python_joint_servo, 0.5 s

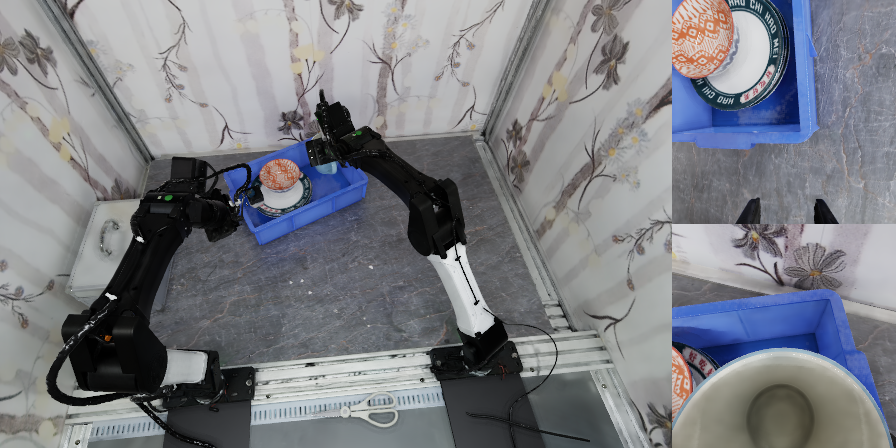R joints 30 137 131 -38 10 10, 563 -8 172, 69 21 -70, 27 -96 -1, 85. L joints -7 77 69 -50 14 62, 330 223 205, 47 -29 -83, -87 -32 -38, 30. Camera -187 17 913, 56 -3 -83, -9 -100 -2
right.servo_j([0.517, 2.384, 2.286, -0.668, 0.174, 0.183])
right.gripper.move(0.085)
left.servo_j([-0.125, 1.337, 1.204, -0.876, 0.244, 1.087])
left.gripper.move(0.030)

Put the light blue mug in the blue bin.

right.servo_j([0.522, 2.486, 2.287, -0.687, 0.166, 0.196])
right.gripper.move(0.044)
left.servo_j([-0.125, 1.337, 1.204, -0.876, 0.243, 1.087])
